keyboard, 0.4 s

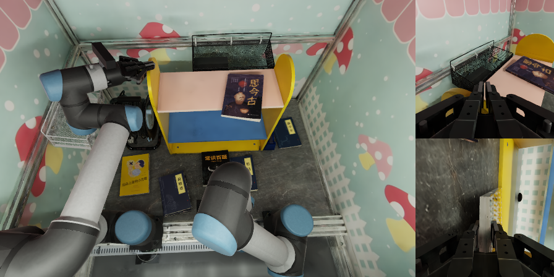R 38 1013 301, -3 47 88, -1 -89 46, 16. L -191 520 560, 75 29 60, 62 1 -78, 4. Camera 1075, 1 88 48, 100 -1 0

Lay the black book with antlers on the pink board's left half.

R> r25 w6 x16 L> x1
